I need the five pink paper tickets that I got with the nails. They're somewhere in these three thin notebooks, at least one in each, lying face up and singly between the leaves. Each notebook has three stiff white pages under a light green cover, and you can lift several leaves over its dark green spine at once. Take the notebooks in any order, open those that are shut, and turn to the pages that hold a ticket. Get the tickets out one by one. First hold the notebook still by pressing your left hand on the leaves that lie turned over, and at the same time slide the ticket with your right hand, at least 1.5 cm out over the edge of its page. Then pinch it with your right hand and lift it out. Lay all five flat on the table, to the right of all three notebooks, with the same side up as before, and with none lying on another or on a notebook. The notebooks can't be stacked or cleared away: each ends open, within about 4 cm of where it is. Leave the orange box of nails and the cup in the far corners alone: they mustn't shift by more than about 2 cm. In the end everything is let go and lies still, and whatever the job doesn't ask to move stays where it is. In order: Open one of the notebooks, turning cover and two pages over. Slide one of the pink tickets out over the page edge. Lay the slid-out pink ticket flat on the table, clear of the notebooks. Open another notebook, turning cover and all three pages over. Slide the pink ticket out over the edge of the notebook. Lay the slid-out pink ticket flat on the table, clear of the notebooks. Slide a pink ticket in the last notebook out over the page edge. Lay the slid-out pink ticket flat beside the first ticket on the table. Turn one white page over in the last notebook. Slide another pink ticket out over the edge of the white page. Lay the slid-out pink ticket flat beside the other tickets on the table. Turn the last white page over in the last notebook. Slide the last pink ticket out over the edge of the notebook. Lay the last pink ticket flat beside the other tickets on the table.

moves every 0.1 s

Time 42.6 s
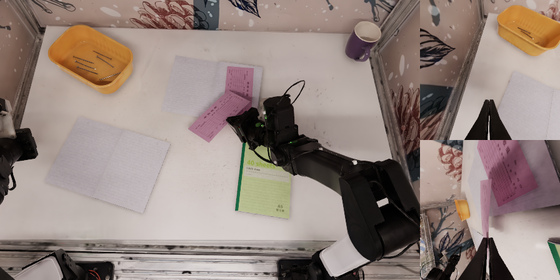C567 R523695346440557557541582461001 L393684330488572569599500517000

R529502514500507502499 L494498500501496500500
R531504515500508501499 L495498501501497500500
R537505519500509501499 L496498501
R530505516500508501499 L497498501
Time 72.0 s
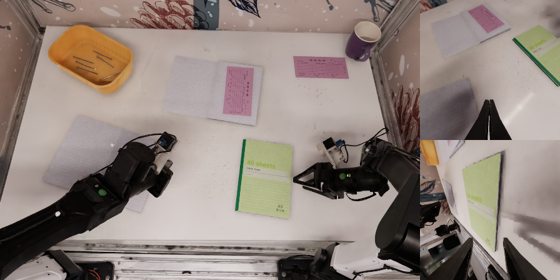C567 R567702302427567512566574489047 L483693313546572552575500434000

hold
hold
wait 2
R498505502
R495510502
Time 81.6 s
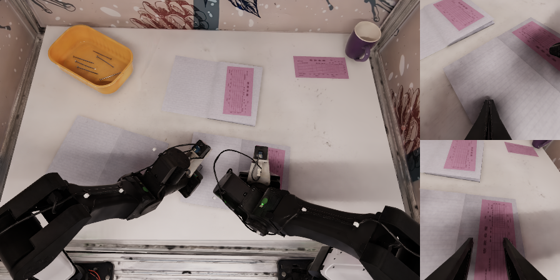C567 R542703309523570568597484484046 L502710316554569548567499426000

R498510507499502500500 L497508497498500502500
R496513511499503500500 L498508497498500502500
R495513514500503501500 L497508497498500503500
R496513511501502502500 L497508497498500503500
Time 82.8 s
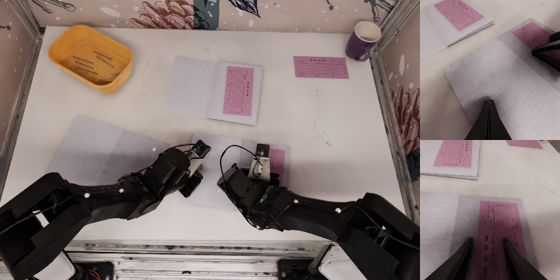C567 R544709314522570568597488481046 L502710317554569548567499426000

R528505491497500496500 L497507496498500503500
R528506490497500496500 L497508496498500503500
R527506490497499497500 L497508496497500503500
R526506490497499497500 L497508496497500503500
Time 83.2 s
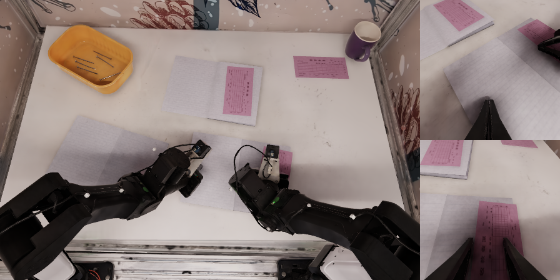C567 R550709313523570568597488480046 L502710317554569548567499426000

R526506490497499497500 L497508496497500503500
R519505491497499496500 L497508496498500503500
R513504492498499497500 L497508496498500503500
R508502493498499497500 L497508496497500503500
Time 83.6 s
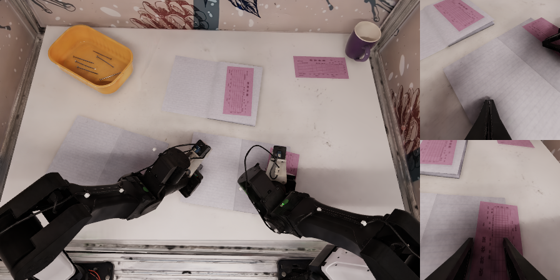C567 R553709312523570568597487481047 L502710317554569548567499426000

R508500493498499497500 L497508496497500503500
R507496493498500498500 L497508496497500503500
R506491494 L497508496497500503500
R503484496 L497508496497500503500
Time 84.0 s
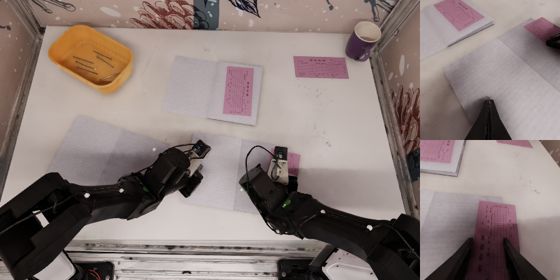C567 R555708311524570567597484481047 L502710317554569548567499426000

R499477498 L497508496498500503500
R498481499 L497508496498500503500
R501490497 L497507496498500503500
R503499495 L497508496497500503500
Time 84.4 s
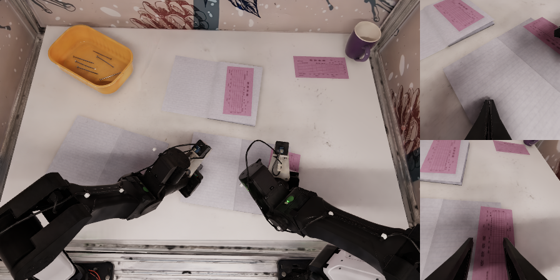C567 R554702312524570567597485481047 L502710317554569548567499426000

R503500495 L497508496497500503500
R502499497 L497508496497500503500
R501499498 L497508496497500503500
R501498499 L497508496497500503500
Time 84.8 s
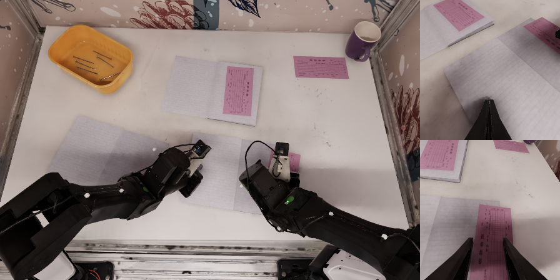C567 R554703311525571566597484481047 L502710317554569548567499426000

R500499499 L497507496498500503500
L497508496498500503500
L497508496497500503500
R502501499 L497508496497500503500
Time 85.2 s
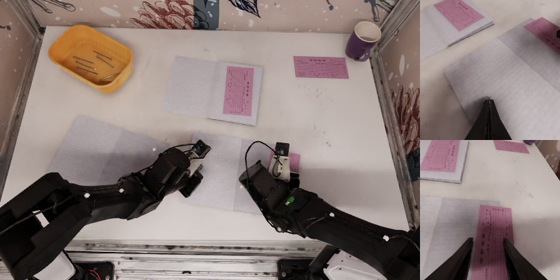C567 R554702311524571566597485481047 L502710317554569548567499426000

R502501499 L497508496497500503500
R502501499 L497508496498500503500
R502501499 L497508496497500503500
R502501499 L497507496497500503500
L497508496497500503500
L497508496498500503500
L497508496498500503500
L497507496497500503500
R505499499497498507500 L497508496497500503500
R509499497494496513500 L497508496497500503500
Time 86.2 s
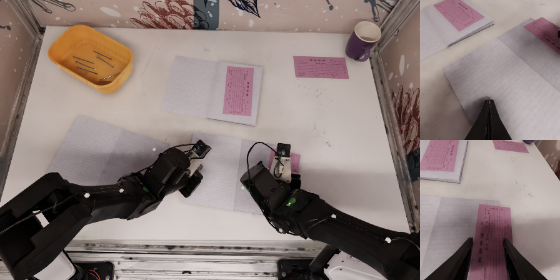C567 R556702310523571566597487480047 L502710317554569548567499426000

R511499496491494520462 L497508496497500503500
R507502495489491522462 L497507496498500503500
R502506492487488523481 L497507496498500503500
R499508490486485523500 L497508496497500503500
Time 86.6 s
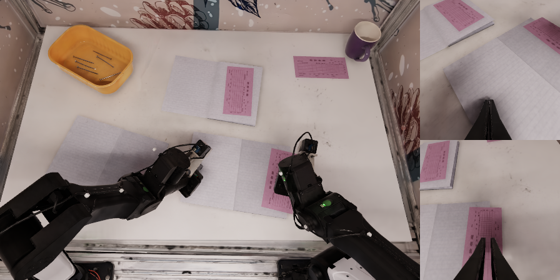C567 R563700310509578562597507478008 L502710317554569548567499426000

R497506489486484524500 L497508496497500503500
R495504489487483526500 L497508496497500503500
R493502490489482527500 L497508496497500503500
R491497492491482528500 L497508496498500503500
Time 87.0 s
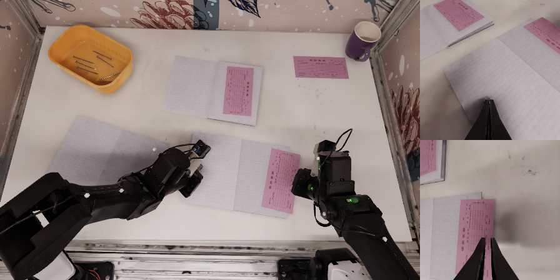C567 R569704307489586551595525479008 L502710317554569548567499426000

R490492496493482529500 L497507496498500503500
R490487499495482530500 L497508496497500503500
R492486500496483530500 L497508496497500503500
R493486498497484530500 L497508496497500503500
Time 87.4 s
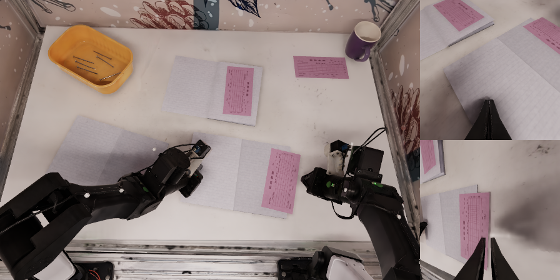C567 R573704305465585539587545480008 L502710317554569548567499426000

R494489497498485530500 L497508496497500503500
R495490497498486530500 L497508496497500503500
R494493498498487530500 L497507496498500503500
R492495500499489531500 L497508496498500503500
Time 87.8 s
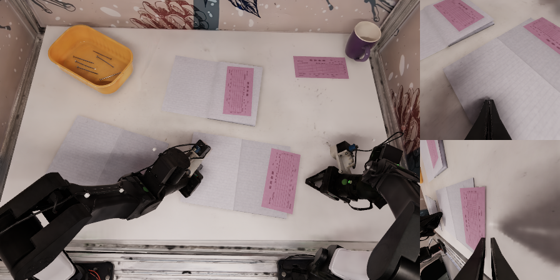C567 R575706304443577527576563482008 L502710317554569548567499426000

R491497501499490531500 L497508496497500503500
R490498501499492530500 L497508496497500503500
R491493502501495523500 L497508496497500503500
R490491504504498517500 L497508496497500503500
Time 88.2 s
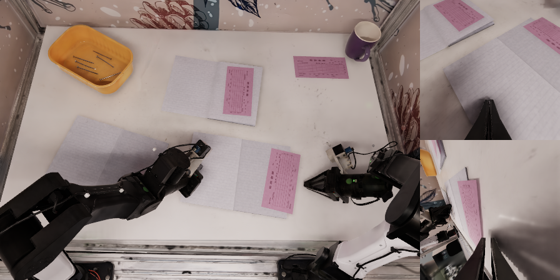C567 R575710303426565517563576483008 L502710317554569548567499426000

R489491504505500512500 L497507496498500503500
R490494506504502510500 L497507496498500503500
R489497506503502509500 L497508496497500503500
R489500506502502509500 L497508496497500503500
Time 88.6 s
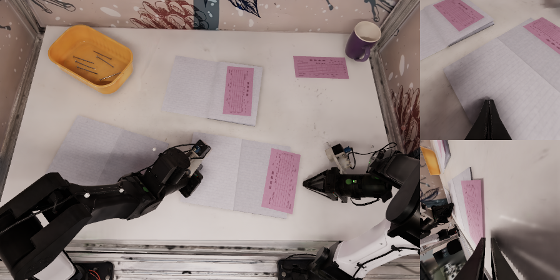C567 R574710303425563518562578486008 L502710317554569548567499426000

R488501505502502509500 L497508496497500503500
R490499504501503509500 L497508496497500503500
R492498503501503507500 L497508496497500503500
R494498503500502506500 L497508496497500503500
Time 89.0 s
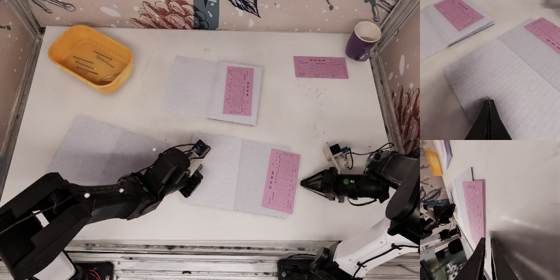C567 R572711304423561519559579486008 L502710317554569548567499426000

R494498502500502506500 L497508496498500503500
R495498502501501506500 L497508496498500503500
R495498502501501506500 L497508496497500503500
R495498502501501505500 L497508496497500503500
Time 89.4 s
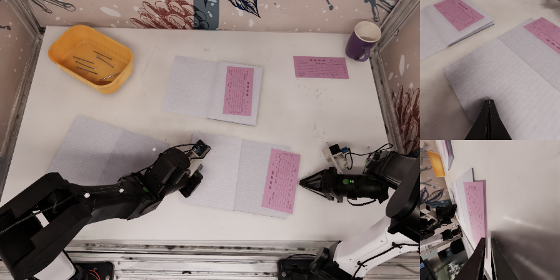C567 R572711304422559520558580485007 L502710317554569548567499426000

R497498501501500503500 L497507496497500503500
R498499500 L497508496497500503500
R498499500 L497508496497500503500
R498499500 L497508496498500503500
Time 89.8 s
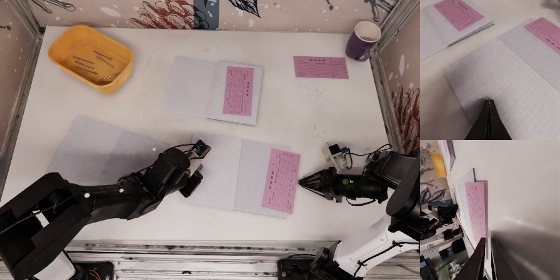C567 R571711304421558520556582485007 L502710317554569548567499426000

L497508496498500503500
L497508496497500503500
L497507496497500503500
L497508496497500503500
R498504500 L497508496497500503500
R495510500 L497508496497500503500
R494509501 L497508496498500503500
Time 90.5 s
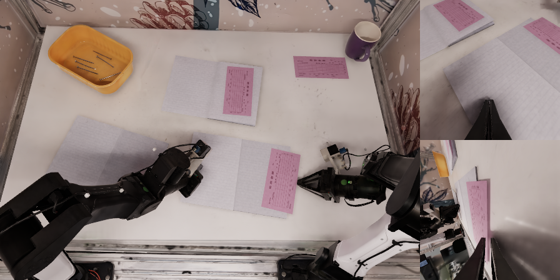C567 R569711304419555521553583486007 L502710317554569548567499426000

R495509501 L497508496498500503500
R498509502498500497500 L497508496497500503500
R499509501498500496500 L497508496497500503500
R500509501498500495500 L497507496497500503500
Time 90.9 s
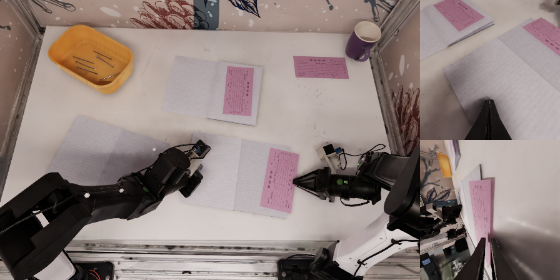C567 R567710305418553522551585487007 L502710317554569548567499426000

R500509500498500495500 L497508496497500503500
R501509500498500494500 L497508496497500503500
R502509500498499493500 L497508496498500503500
R503509499498499493492 L497508496497500503500
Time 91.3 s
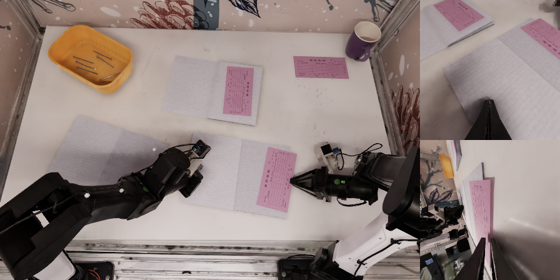C567 R565711305417551522549586486004 L502710317554569548567499426000

R504509499499499492492 L497507496497500503500
R504505499499500493500 L497508496497500503500
R504503499499499493500 L497508496498500503500
R505495500499499493500 L497502496498500503500
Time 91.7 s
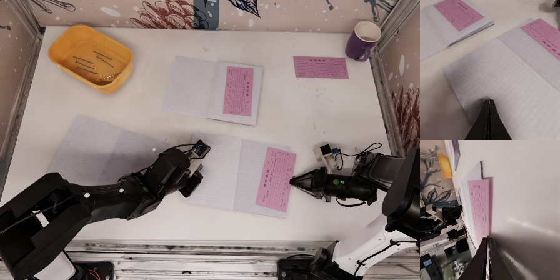C567 R565711305418552522550585486001 L502710317554569548567499426000

R505487500499499494500 L497497496497500503500
R506477499498499494500 L497491496497500503500
R506470500498500496500 L497484496497500503500
R509467500498500496500 L497478496
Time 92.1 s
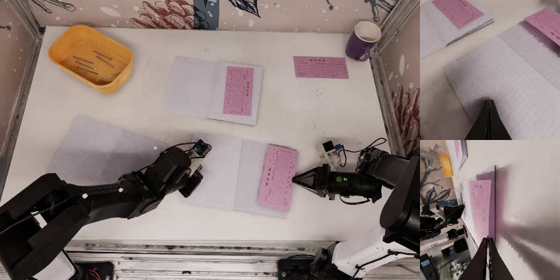C567 R565706305419555522553584487001 L502710316552571547567499426000

R510466498497500497500 L498471497
R508476496497500498500 L502471501
R506485496497500498500 L506471504503500496500
R505493495498500498500 L507474506504500495500
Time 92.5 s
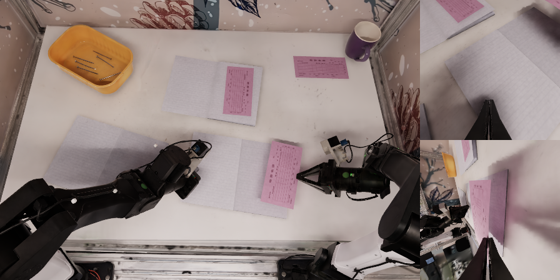C567 R566699305419554520553584486001 L499709314549576544567500426000

R505495498499500497500 L507475506504500495500
R506496499500500496500 L508475507505500495500
R507496500500500496500 L508474507505500495500
R506496501501500497500 L509476507505500495500
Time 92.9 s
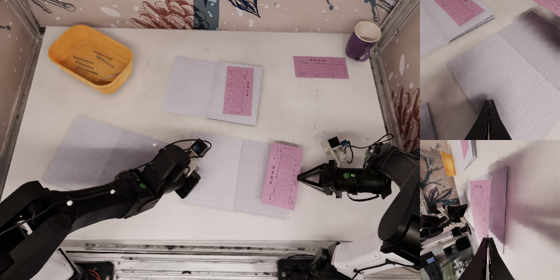C567 R567698305419556520554583485001 L500706315550574545567500426000

R505497502 L507483506504500496500
R502499500 L504493502
hold
hold
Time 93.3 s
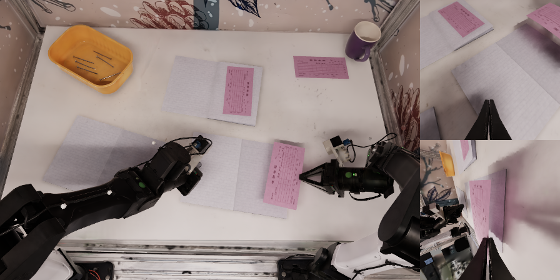C567 R567698305420557520555582486001 L501702315552572546567500426000

hold
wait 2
R504495510500509500500 L500487501500496500500
R508491518500517500500 L499474501500493500500
R513491529500522500500 L496469516500491500500
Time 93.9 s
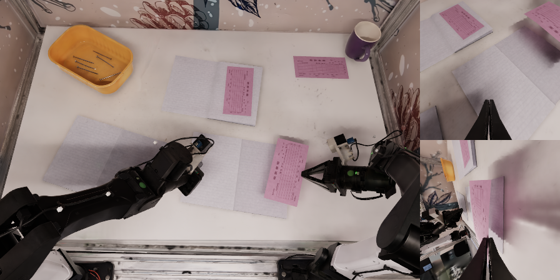C567 R569696307423559526556581483001 L503698315552571548568500427000

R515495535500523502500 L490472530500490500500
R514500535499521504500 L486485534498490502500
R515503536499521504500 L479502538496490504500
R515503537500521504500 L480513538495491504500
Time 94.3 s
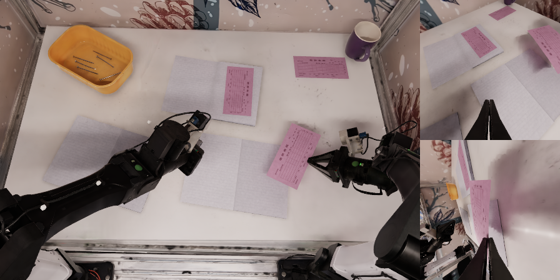C567 R574695316430559540552580471001 L501688327549567555575500433000

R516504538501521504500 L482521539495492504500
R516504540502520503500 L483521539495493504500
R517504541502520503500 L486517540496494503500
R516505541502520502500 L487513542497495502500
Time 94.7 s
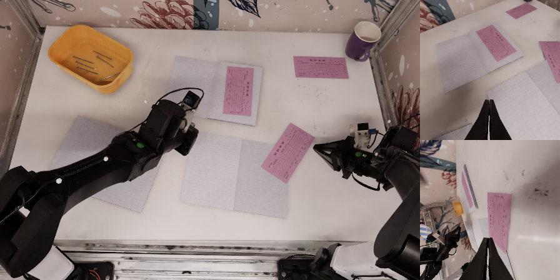C567 R579695326439558554543582462000 L497691341543569558581500441000

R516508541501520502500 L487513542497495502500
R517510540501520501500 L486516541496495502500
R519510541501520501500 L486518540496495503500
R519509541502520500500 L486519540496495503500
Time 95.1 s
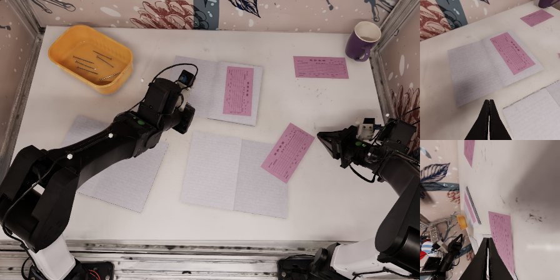C567 R584697336448558563534582454000 L494692356539568562585500447000

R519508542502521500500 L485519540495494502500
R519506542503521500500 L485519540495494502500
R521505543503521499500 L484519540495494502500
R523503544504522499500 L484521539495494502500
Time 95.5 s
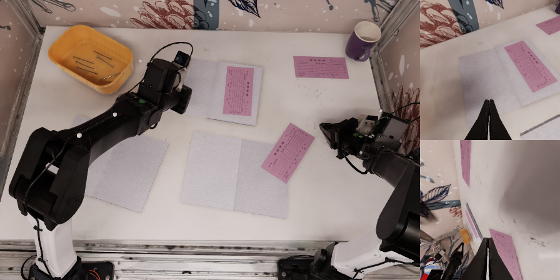C567 R588700345460559570525580446000 L491693371535568565588500453000

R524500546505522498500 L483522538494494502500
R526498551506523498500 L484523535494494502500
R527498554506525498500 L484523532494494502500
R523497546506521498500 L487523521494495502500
